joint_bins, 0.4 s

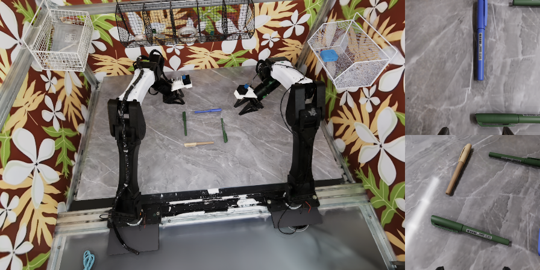R joints 3 128 109 -87 -49 -112, 375 -152 123, -22 74 -63, 96 29 1, 42. L joints -13 138 128 -66 37 70, 477 94 104, 3 -60 -80, -100 -2 -2, 37. Camera -169 43 857, 51 -3 -86, -9 -100 -2

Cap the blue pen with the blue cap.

128 128 128 128 128 128 121 128 130 132 125 127 129 105
